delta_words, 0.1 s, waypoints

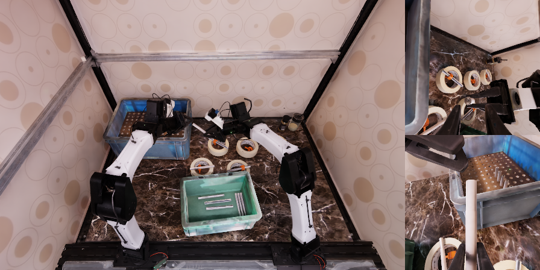R 19 687 585, -88 45 13, 20 11 97, 11. L -65 616 590, 67 47 58, 63 -77 -9, 31. Camera 886, 0 77 64, 100 0 0

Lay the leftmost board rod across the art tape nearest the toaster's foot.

R right 58 down 11 away 9 cw 5 tipright 7 close 11 L left 38 down 11 away 18 tipaway 3 ccw 2 tipleft 11 close 1
